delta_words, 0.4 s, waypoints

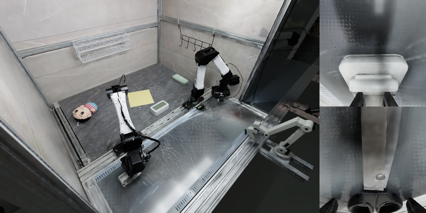R 504 794 1016, 6 96 28, -98 0 21, 91. L -158 781 341, -20 96 -17, 65 0 -76, 23. Camera 807, 0 67 74, 100 0 0

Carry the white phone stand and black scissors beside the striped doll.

R left 2 down 2 away 1 tipleft 1 close 63 L left 1 down 4 away 4 tipaway 1 close 23
